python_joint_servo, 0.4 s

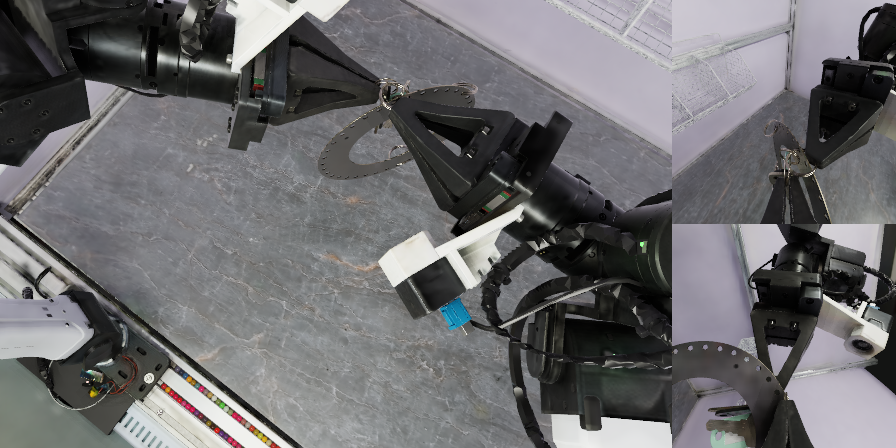R joints 31 102 97 17 -60 -71, 336 63 450, -2 99 11, 14 -11 98, 2. L joints -15 81 103 -44 38 11, 337 107 445, 53 -79 -31, -82 -57 5, 2. Camera 169 7 769, 22 16 -96, 58 -81 0
right.servo_j([0.538, 1.774, 1.701, 0.294, -1.052, -1.233])
right.gripper.move(0.002)
left.servo_j([-0.270, 1.413, 1.805, -0.771, 0.670, 0.193])
left.gripper.move(0.002)

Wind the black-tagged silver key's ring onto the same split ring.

right.servo_j([0.536, 1.779, 1.707, 0.292, -1.059, -1.230])
right.gripper.move(0.000)
left.servo_j([-0.257, 1.291, 1.520, -0.409, 0.699, 0.069])
left.gripper.move(0.000)
